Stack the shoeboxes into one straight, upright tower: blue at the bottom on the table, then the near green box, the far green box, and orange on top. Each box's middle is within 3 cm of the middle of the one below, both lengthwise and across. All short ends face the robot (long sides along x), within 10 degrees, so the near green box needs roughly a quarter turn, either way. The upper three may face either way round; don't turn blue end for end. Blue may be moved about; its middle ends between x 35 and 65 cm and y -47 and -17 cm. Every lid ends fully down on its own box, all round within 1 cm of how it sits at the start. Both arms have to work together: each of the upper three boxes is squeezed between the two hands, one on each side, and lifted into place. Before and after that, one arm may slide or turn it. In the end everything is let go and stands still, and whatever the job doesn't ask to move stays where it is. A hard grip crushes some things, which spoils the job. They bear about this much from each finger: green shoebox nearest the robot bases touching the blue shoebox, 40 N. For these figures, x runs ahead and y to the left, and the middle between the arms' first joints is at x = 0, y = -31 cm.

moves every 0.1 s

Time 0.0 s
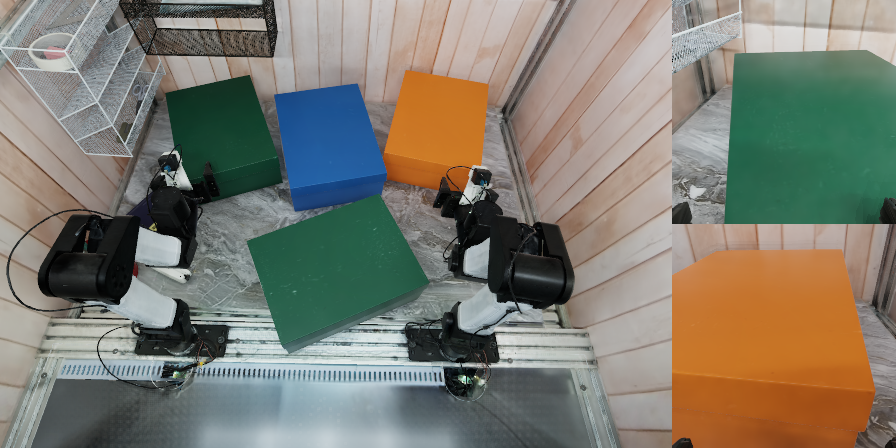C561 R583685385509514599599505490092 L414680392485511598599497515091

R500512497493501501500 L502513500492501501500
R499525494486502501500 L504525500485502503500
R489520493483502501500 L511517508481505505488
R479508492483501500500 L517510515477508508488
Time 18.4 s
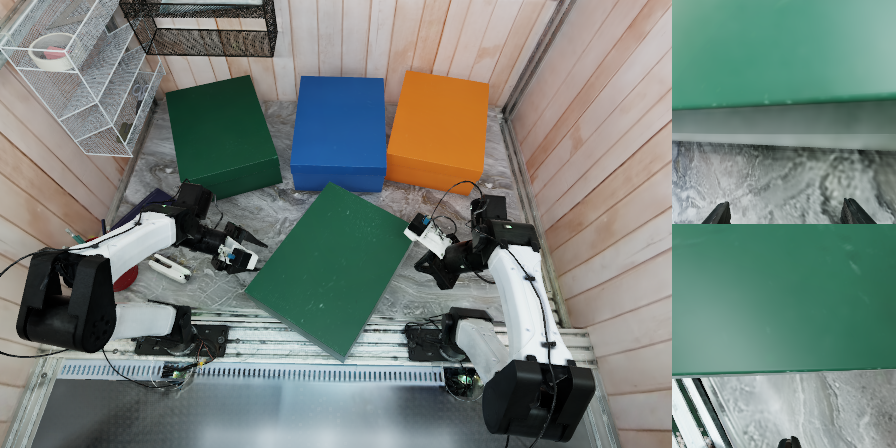C561 R547687324444581516554522581000 L462696339579562497462544419058

R468518466492491510500 L519489543517506488523
R469514476495491511500 L519490535516506490512
R475513486499493512500 L522493529516508490500
R481512492501495512500 L523494525514509490500
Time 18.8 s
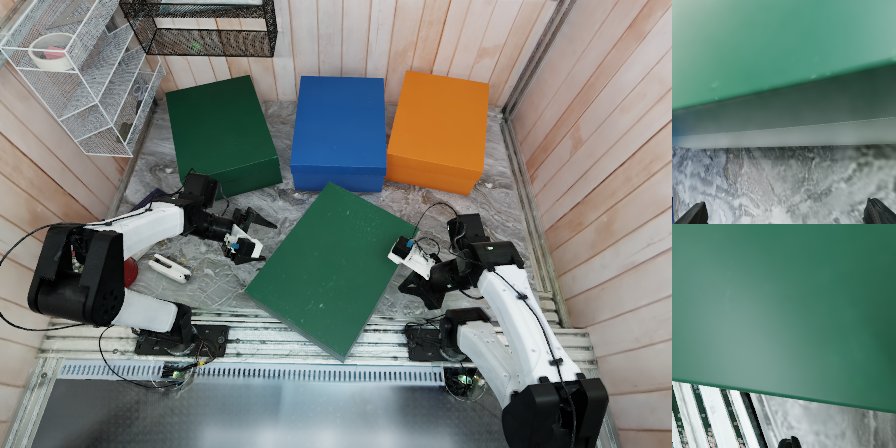C561 R539694316436577506542528586000 L467695347584554500463556426075

R483512492502495512500 L523496523513509491500
R485508493503495511500 L521496521512508492500
R488503496502496509500 L516495517510506493500
R491502497501498508500 L513497514508505495500
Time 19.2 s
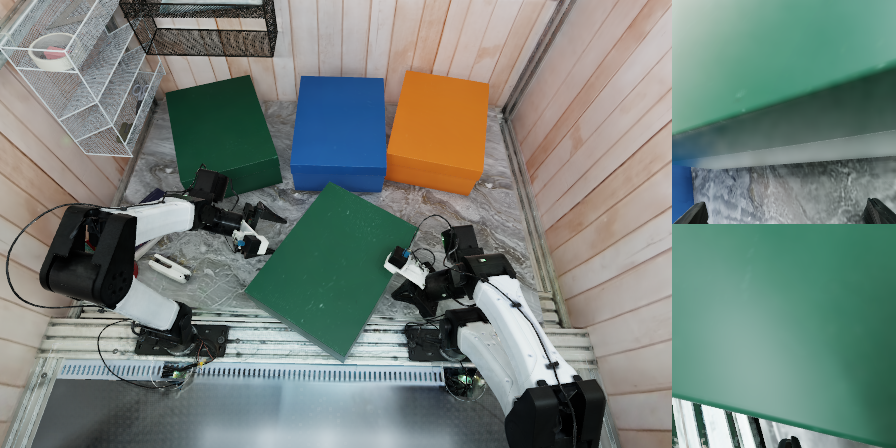C561 R536698313431572505537529588000 L471696351587549498463563432075

R493502496500498506500 L511499511506504496500
R495504494499499505500 L511501509504504497500
R496503494499499504500 L510502509503504498500
R497504494499499504500 L510502509503504498500
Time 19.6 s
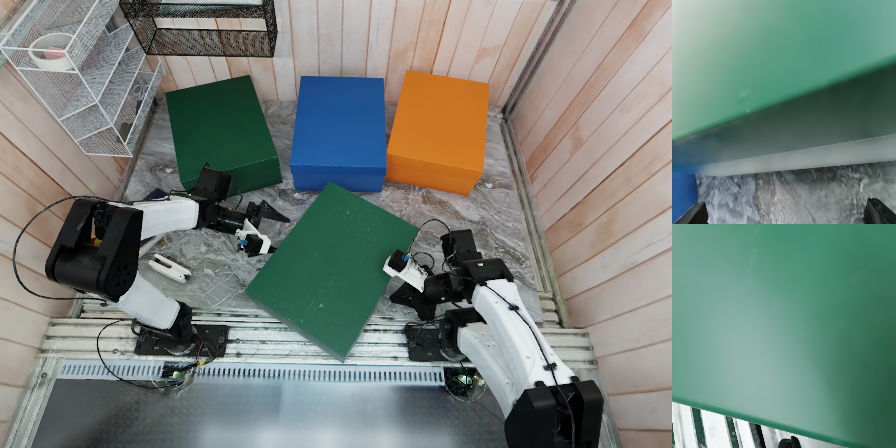C561 R536700312429570505535530589000 L473696352588547496463565434075

R497504494499499504500 L510502508503504498500
R497502495499499504500 L508502507502503498500
R497499497499499503500 L507501506502503498500
R497497499499500503500 L505500506503502499500
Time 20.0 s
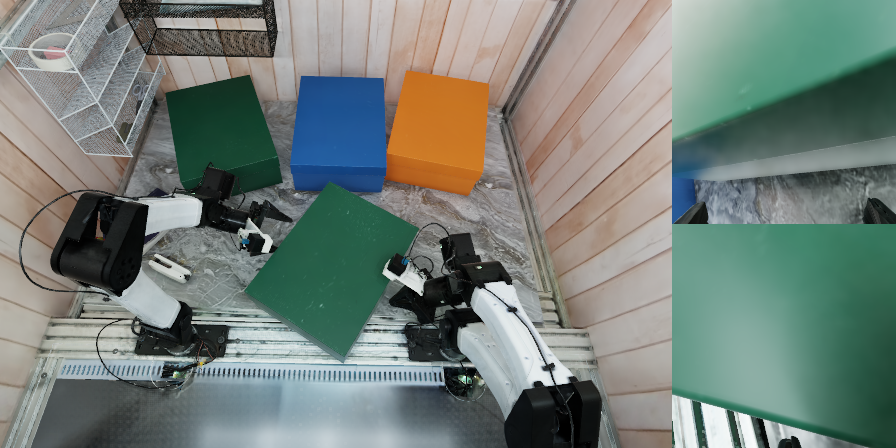C561 R535702311429570503534530589000 L474697352589546495462565434075

R497497499499500503500 L505499506503502499500
R497497498499500503500 L505499505503502499500
R497497498499500503500 L505499505503502499500
R498498498 L504500504
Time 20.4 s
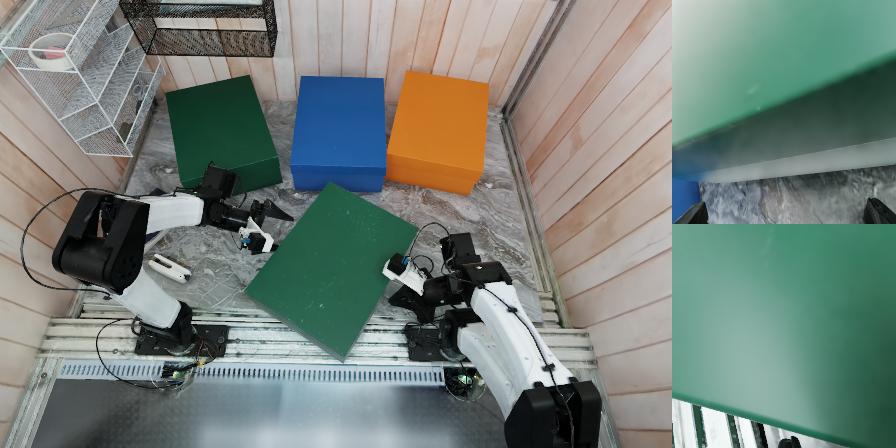C561 R535701311428569504534530589000 L475697353589546494462566436075

R499498499 L502500503
hold
hold
hold
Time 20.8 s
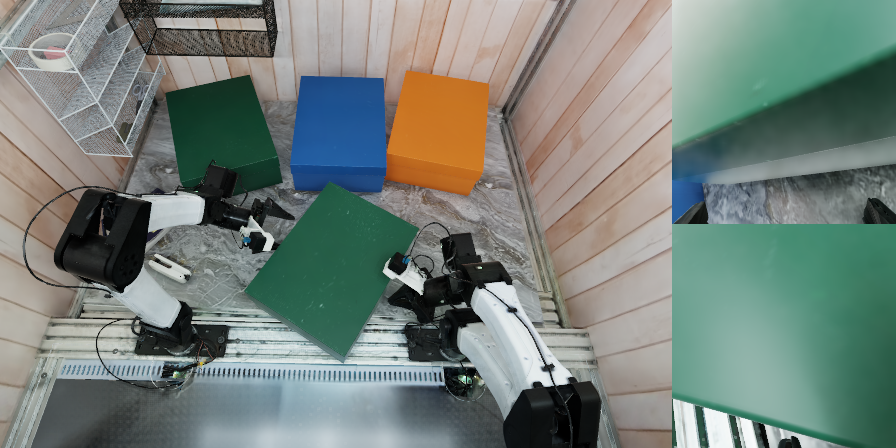C561 R535701311426568504533531589000 L476697354589545494462567437075

hold
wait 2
R498500505502500500500 L502502502498497502505
R496498512505500502500 L504503505496495504505
R493499516504501502500 L510501503496496504500
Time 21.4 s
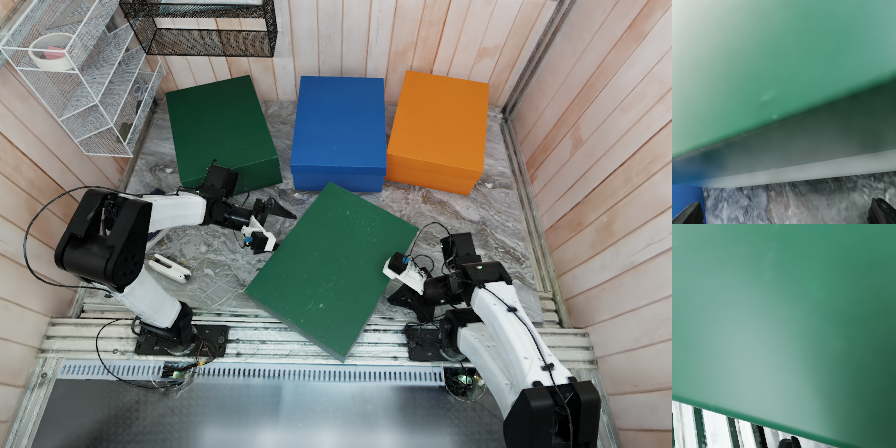C561 R535701312426567505533530589000 L477697354589545494462567436080

R490500517503501502500 L514500500497497504500
R484493518506499505500 L516496491496500500500
R481485521511497509500 L515492484494503497500
R481476525515497511500 L513489478492505494500
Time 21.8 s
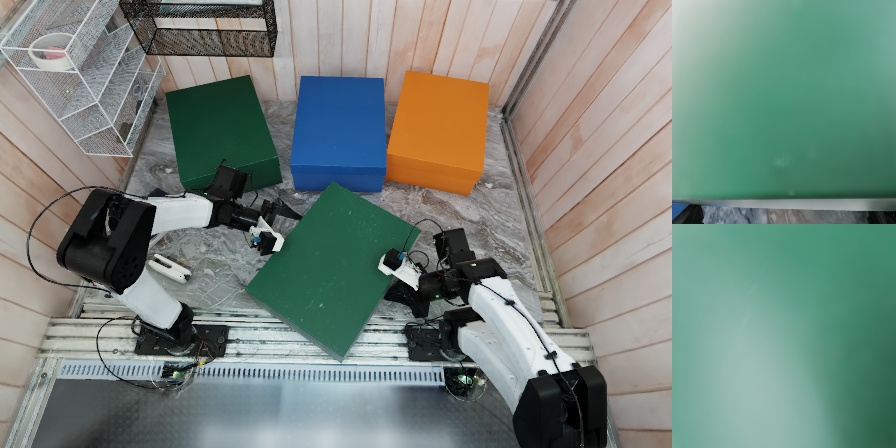C561 R532701314425566504531530590000 L481696352589546492461565435080

R479468532520497514500 L515485469490509491500
R480467532521497515500 L516485467489510491500
R480466532522496515500 L516485465488510491500
R481459527523496517500 L515477462486511489500
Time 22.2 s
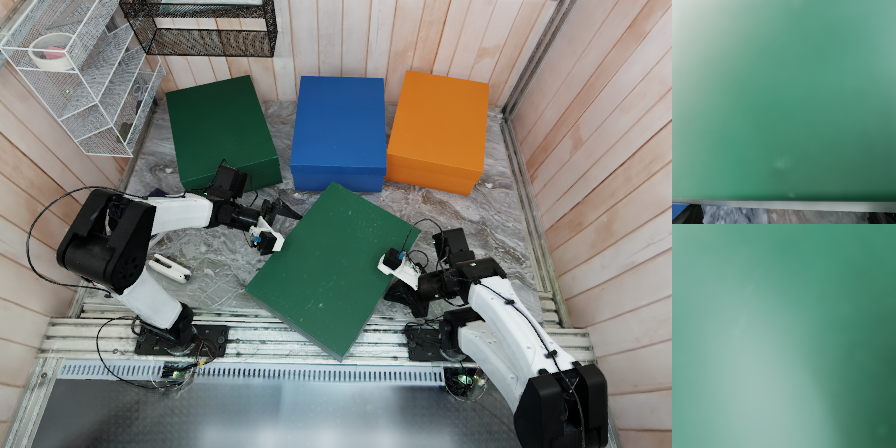C561 R532701314425566503531531590000 L481696353588546492461565435080

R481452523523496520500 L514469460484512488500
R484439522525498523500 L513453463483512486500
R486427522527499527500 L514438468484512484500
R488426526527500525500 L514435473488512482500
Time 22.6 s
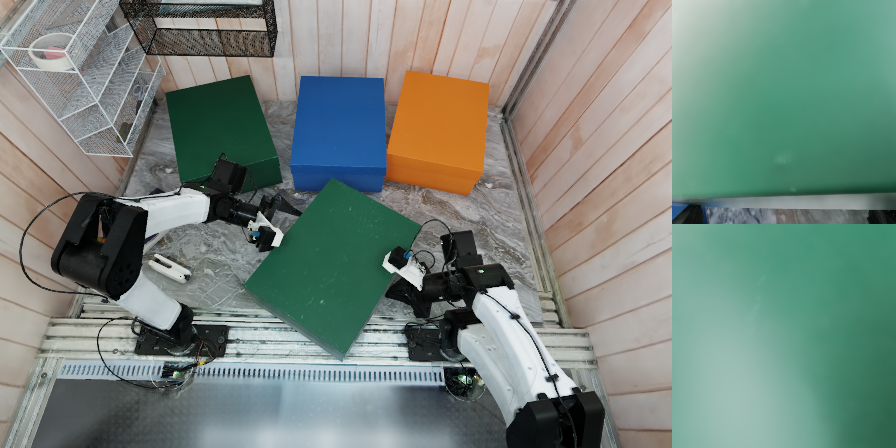C561 R532695315421560511533527590000 L481689353589545491461564434080

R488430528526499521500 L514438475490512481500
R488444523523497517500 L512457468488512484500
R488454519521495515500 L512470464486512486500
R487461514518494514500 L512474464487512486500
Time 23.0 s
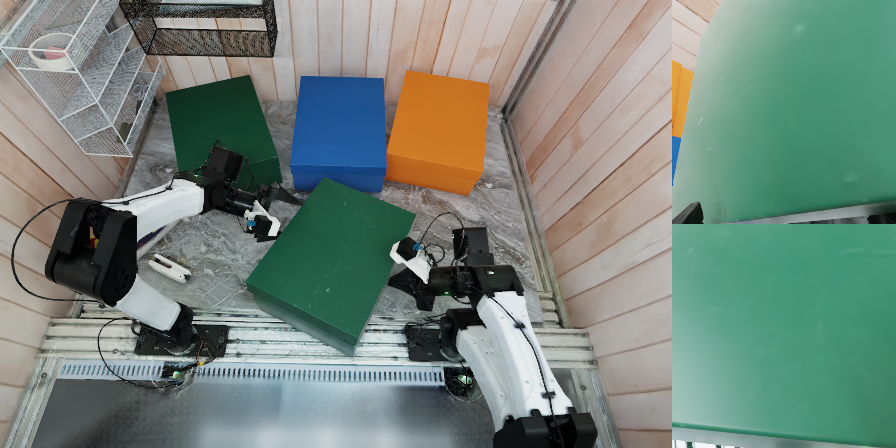C561 R533688318419556519536522591000 L481683354590543491462565435080

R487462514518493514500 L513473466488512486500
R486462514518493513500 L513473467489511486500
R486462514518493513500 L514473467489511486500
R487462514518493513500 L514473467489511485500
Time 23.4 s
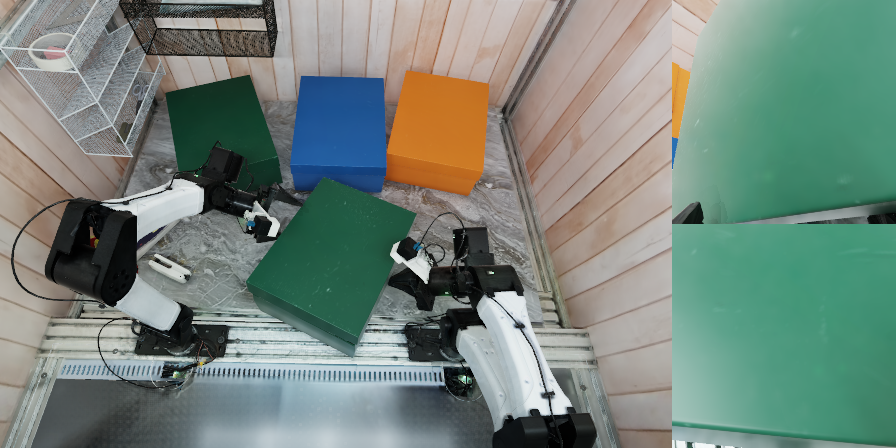C561 R533688318419555519536522591000 L481683354590543491462565435080

R487462514518493513500 L514473467489511485500
R486464516519493513500 L514475470491511485500
R486467518521493513500 L515478472493511484500
R489481513516495511500 L512491476494509488500
R491495509511496508500 L509504479494507492500
R492501506508497507500 L508510479493506495500
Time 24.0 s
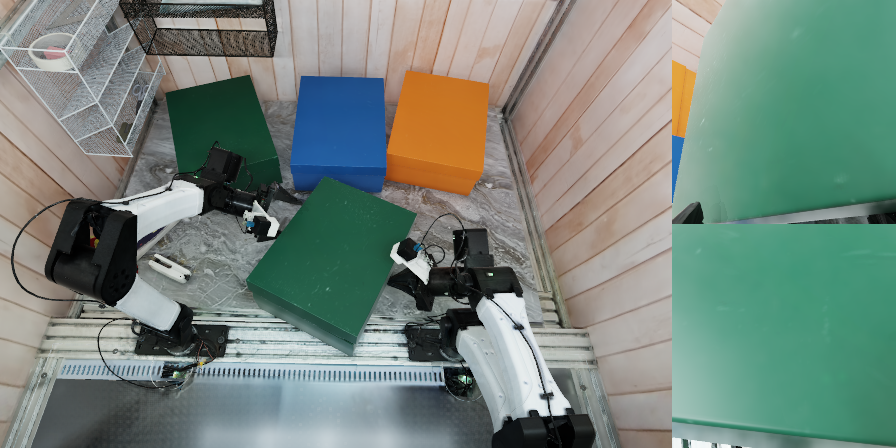C561 R532689318418554520536522591000 L481683355591541492463568437080

R496509497504494503500 L501517484493503499500
R500500500500500500500 L500500500500500500500
R500500500 L500500500
R500495502
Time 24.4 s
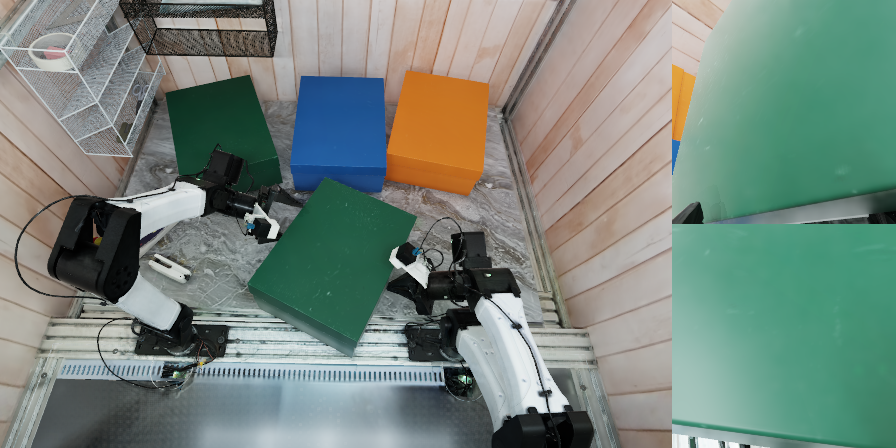C561 R532691317418555517534523591000 L482685354591541490463568436080

R500495503
R500496503
R500496504
R500496503
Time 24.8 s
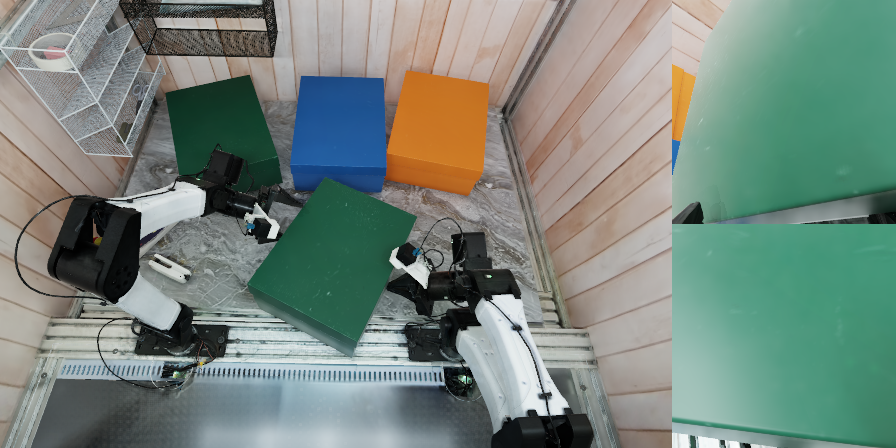C561 R532691316418555517535523591000 L482685354591541490463568436080

R501497499503497499500 L499500497499501500500
R502498495505494499500 L497501495
R508497498504495499500 L493500499
R512497501501497500500 L489500503
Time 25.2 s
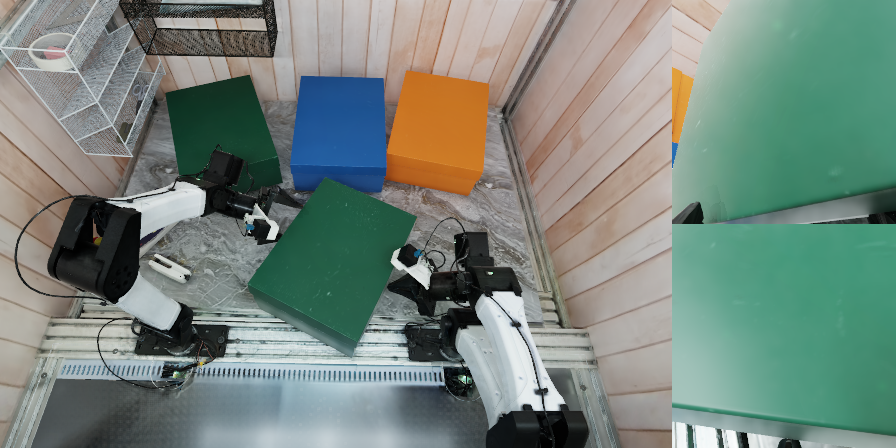C561 R534691317419555518534522591000 L481685354591541489462568437080

R513495505498502499500 L487499505500498501471
R511493506496504499500 L486500508500495501471
R506490503498504498500 L486503502499494502460
R504489502497504497500 L487503498499493502472
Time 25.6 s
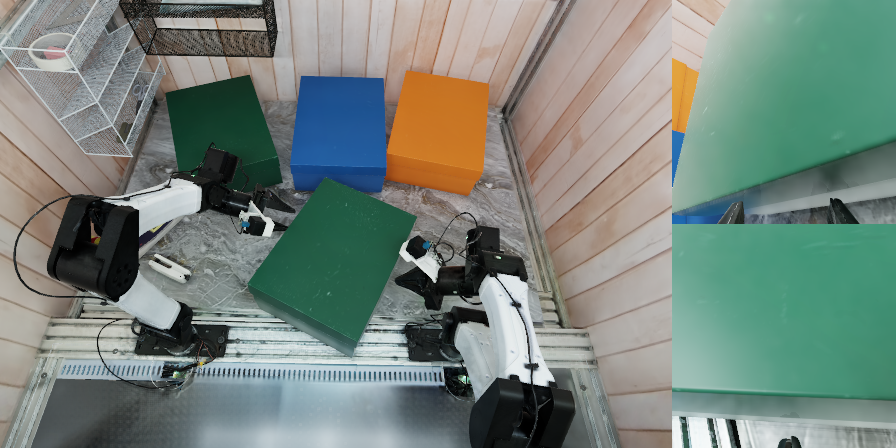C561 R537689319420556521539524589000 L478684355591541492464568436032

R503490504497505496500 L486504495499492502466
R504490507496508495500 L487504496499491503480
R499490511497507496500 L493502498499491503487
R494489515500507497500 L500500498499493502500
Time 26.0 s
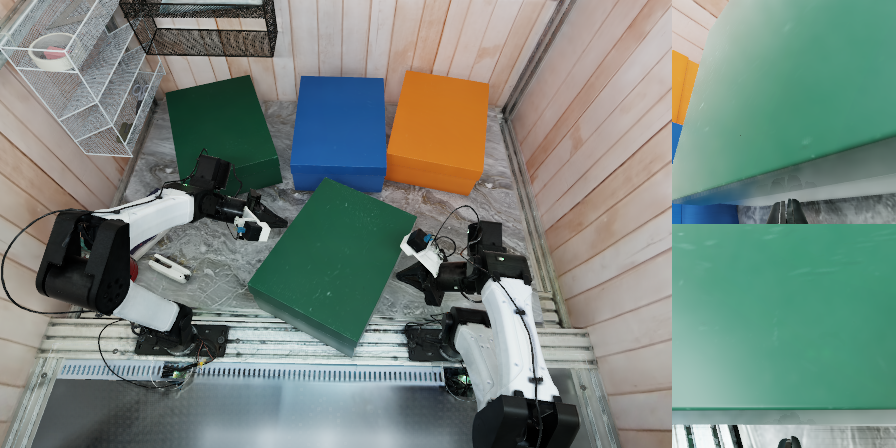C561 R537685321422558523544525586000 L476684353591541496467567434000

R489489512503501499500 L507498492498497500500
R487488510506498501500 L511497486498501499500
R492490508505499501500 L507500486497501499500
R495491507504501501500 L503501487497501500500
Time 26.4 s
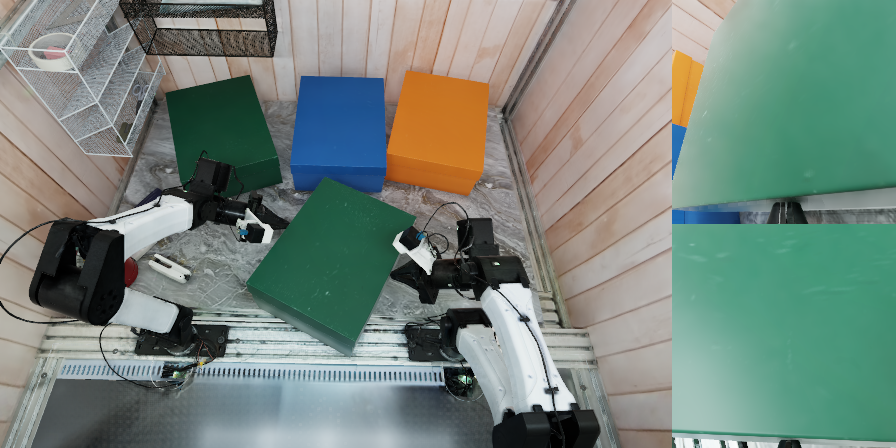C561 R534684321422559521542525587000 L478683351591540498469568433000

R494490504505500502500 L501500483496502499500
R492489501505498503500 L499499480497502499500
R492492501506497503500 L499500480498502499500
R492494503507497504500 L499502482499502498500
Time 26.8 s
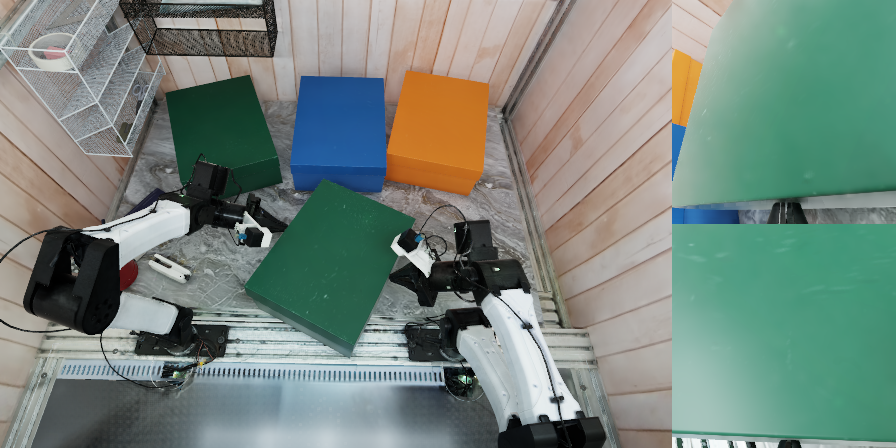C561 R533684319422560520542526587000 L477683349591541499469568434000

R493498505507498504500 L501507485497503498500
R493501507508498503500 L502512486496503498500
R495505506507498502500 L502515489496503499500
R496507505505498502500 L501519490496502501500
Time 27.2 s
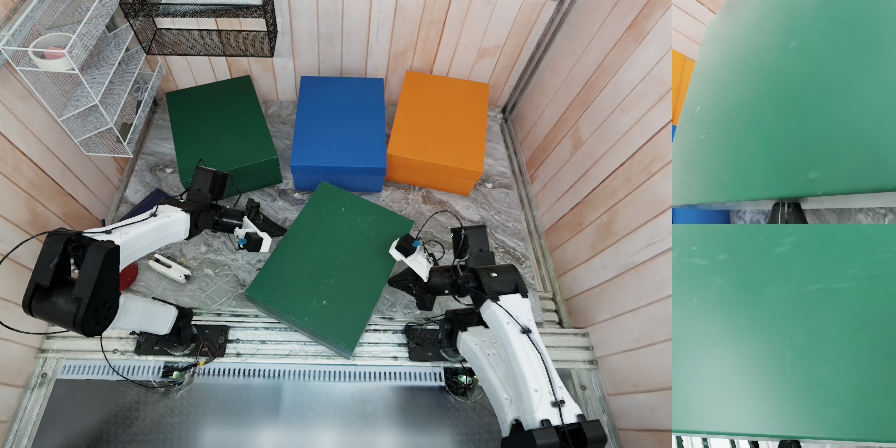C561 R533687317422560519542526587000 L476686348591542499468567433000

R499507497504495501500 L497516493497502501500
R502506489504492500500 L493511495499502502500
R510507494501498497500 L488509503501500501514
R518510500495506494500 L484509512501498500511
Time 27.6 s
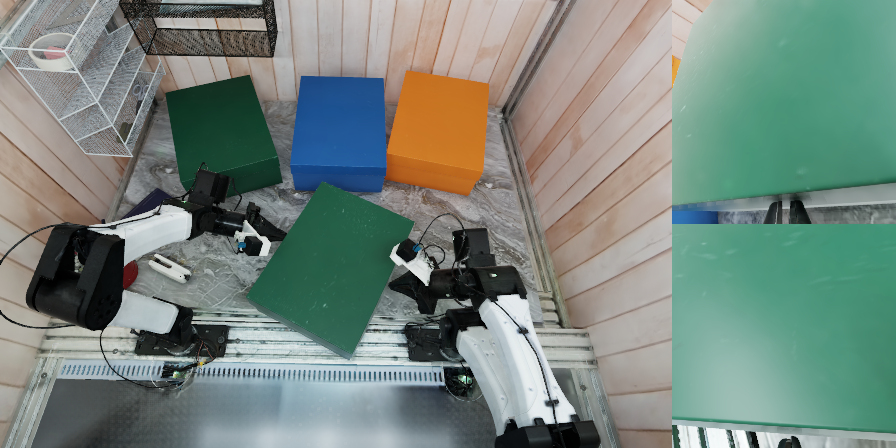C561 R534689316423561519541525588000 L475689348590543498467567434007

R515512508497506491500 L486511516500498500532
R509511512501502488500 L491512516499498500523
R502515508507493490500 L497510510499500500538
R500518507509490493500 L498507506499500500525
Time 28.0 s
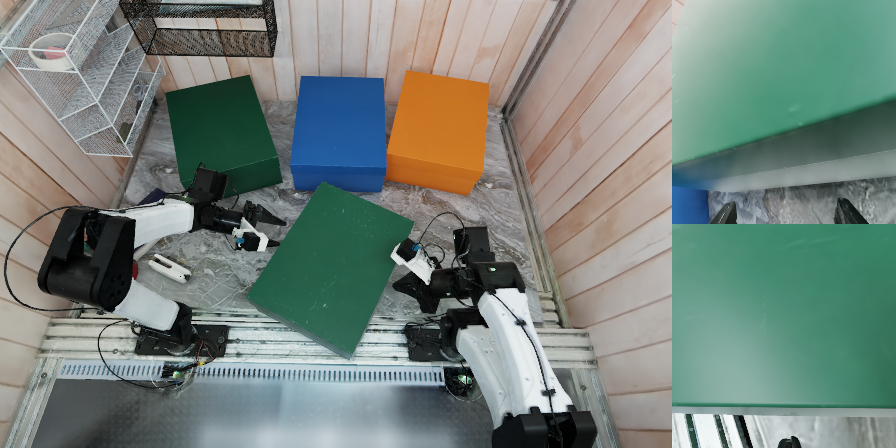C561 R536692317427566518543524587000 L473693351590544498467565431053

R499520504509490496500 L499503506501500499513
R499520501507490497500 L498501506
R499516500510488499500 L500503507502500499519
R499513500512486500500 L501504508501501499519
